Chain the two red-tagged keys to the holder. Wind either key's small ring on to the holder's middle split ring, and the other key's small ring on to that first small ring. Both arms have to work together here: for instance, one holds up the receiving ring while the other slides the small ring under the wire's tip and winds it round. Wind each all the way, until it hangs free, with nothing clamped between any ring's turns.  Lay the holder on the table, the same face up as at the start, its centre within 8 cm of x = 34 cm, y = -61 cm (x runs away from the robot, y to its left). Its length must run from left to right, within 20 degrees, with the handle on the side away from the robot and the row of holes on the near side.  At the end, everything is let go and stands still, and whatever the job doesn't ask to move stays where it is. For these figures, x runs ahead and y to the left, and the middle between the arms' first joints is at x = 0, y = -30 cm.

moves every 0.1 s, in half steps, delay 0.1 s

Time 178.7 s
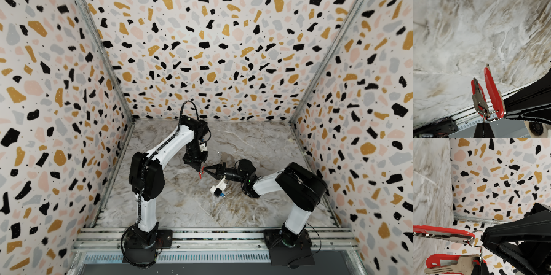C549 R503675356403504522493401490002 L498676354519595473593474475002

R501506499
R501506499
R499504499
R500502500
R499496504
R499496504
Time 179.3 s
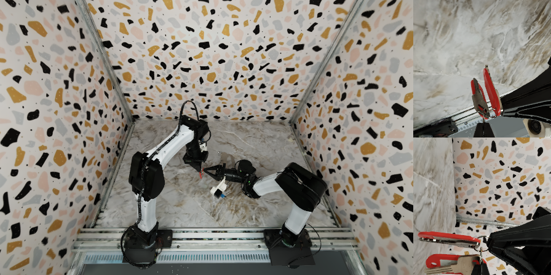C549 R503677355402506521492401491002 L498676354519595474593474475002

R500494506
R500494506 L496500499
R500494506 L496500499
R499494504 L497500497
R499494504 L497500497
R499494504
R499494504
R499494504
R499494504
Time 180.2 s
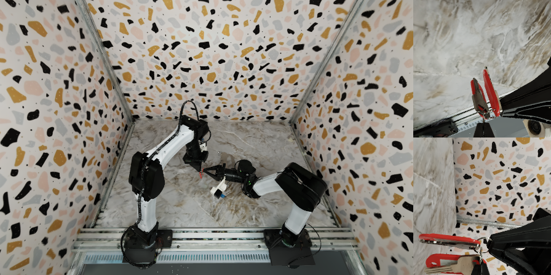C549 R503677355402506521492401491002 L498676354519595474593474475002

R500494503
R506494502
R510492501
R509492502
R507492501
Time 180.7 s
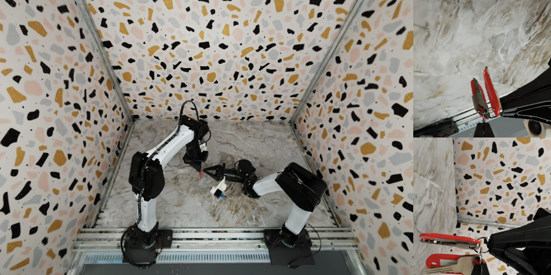C549 R503677355402507521492401491002 L498676354519595474593474475002

R506492500
R506490500
R507490501
R506490502
R504492501
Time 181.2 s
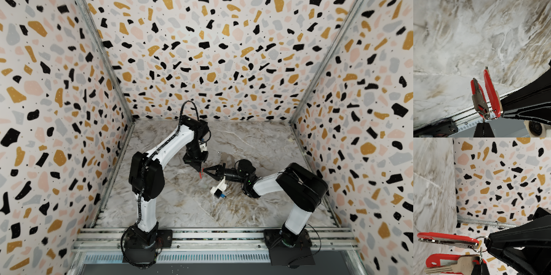C549 R504676356402507521492401491002 L498676354519594474593474475002

R503494500
R501494499
R503494500
R501496499
R501496499
hold
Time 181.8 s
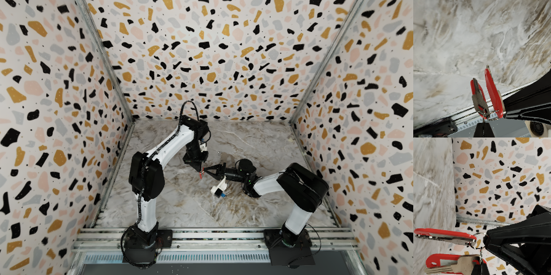C549 R504676356402506521492401491002 L498676354519594473593474475002

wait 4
R499500501
hold
R497502500
R496502502
R496502502
R496502502
R496504502
R496502502
R496502502
R496502502
R496502502
R496502502
hold
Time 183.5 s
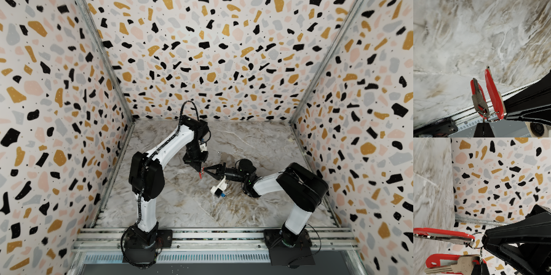C549 R504676356402505521492401490002 L498676354519595473593474475002

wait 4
R499502501
hold
R499504501
R499504501
hold
hold
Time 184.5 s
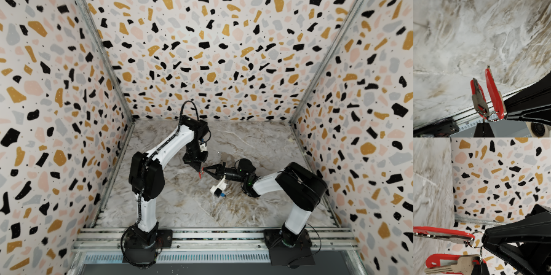C549 R503676356402505521493401490002 L498676354518595474594475475002

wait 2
L500500500
L497500500
hold
L499498501
L497496503
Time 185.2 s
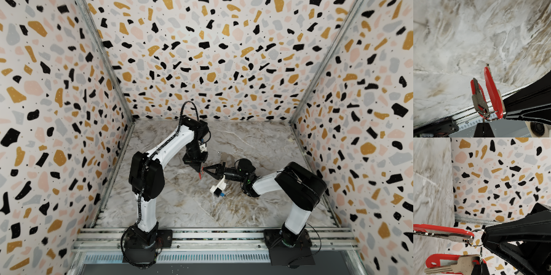C549 R503676357402505521493401490002 L498676353518595473594475475002

L497494503
L497494503
L499494501
L500496503
L500496503
L500496503
L500496503
L500496503
L500496503
L500496503
L500496503
L500496503
L500496503
L500496503
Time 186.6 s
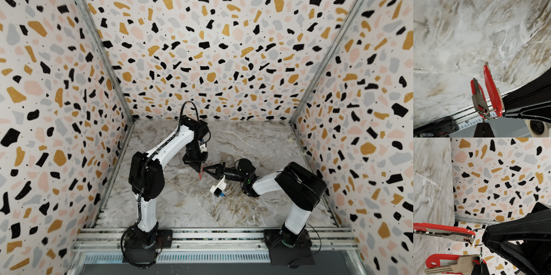C549 R503676357402505521493401490002 L498676353518594473593474475002

hold
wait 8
R505500497
R508498497
R514494493
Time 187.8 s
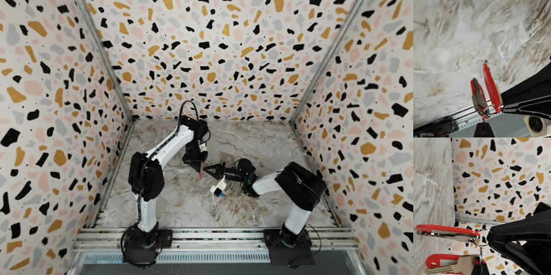C549 R503676357402505521492401490002 L498675353519594473593474475002

R516490488
R514490491
R508490497
R501490501
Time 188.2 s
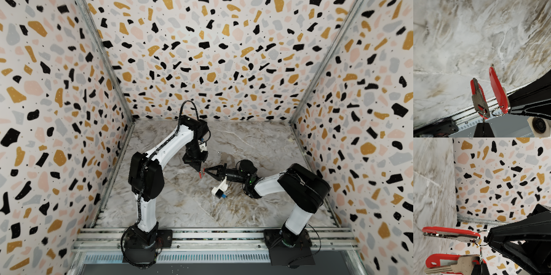C549 R505676355403507521491401491002 L498675354519595474593474475002

R499490501
R495490503
R493490505
R490490505
R488490505
R489490506
R491490508
R491492508
R491492508
R491492508
R492494506
